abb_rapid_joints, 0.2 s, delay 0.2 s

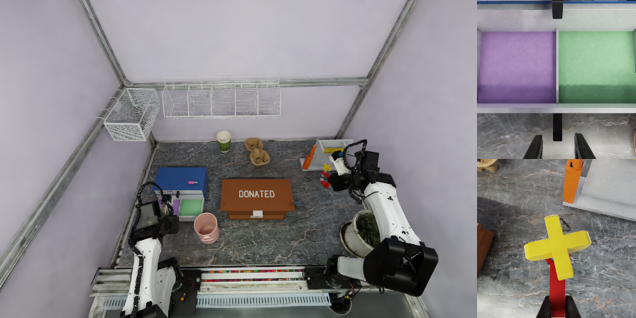R joints -15 75 65 -47 -18 -25, 333 -341 190, 57 16 -80, 26 -97 -1, 12. L joints 18 44 26 -41 9 15, 208 338 81, 53 0 -85, -1 -100 0, 26. Camera -115 52 888, 63 0 -77, -1 -100 -1
T_ROB_R: MoveAbsJ [-15.1,75.3,64.9,-47.4,-18.0,-25.2], vmax, fine, tool0;
T_ROB_R: g_MoveTo 11.8;
T_ROB_L: MoveAbsJ [17.6,44.4,26.5,-40.8,8.7,15.3], vmax, fine, tool0;
T_ROB_L: g_MoveTo 26.3;

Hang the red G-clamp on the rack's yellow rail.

T_ROB_R: MoveAbsJ [-15.6,80.8,74.0,-41.8,-10.9,-11.9], vmax, fine, tool0;
T_ROB_R: g_MoveTo 0.0;
T_ROB_L: MoveAbsJ [17.6,44.4,26.5,-40.8,8.7,15.2], vmax, fine, tool0;
T_ROB_L: g_MoveTo 26.0;
